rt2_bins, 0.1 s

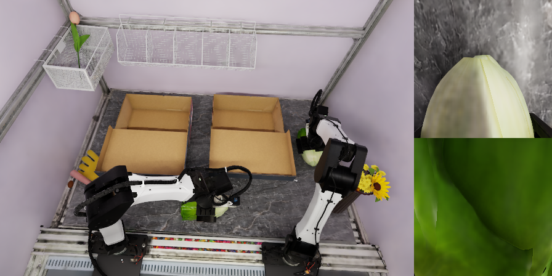R 419 -456 42, 9 -32 -94, 2 -95 33, 91. L 147 -13 42, 9 -19 -98, -100 0 -9, 91. Camera -118 4 908, 55 1 -83, 5 -100 2

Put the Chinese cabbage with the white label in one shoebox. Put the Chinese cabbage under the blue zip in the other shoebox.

0 128 128 127 128 128 127 17 128 128 128 128 128 128 17
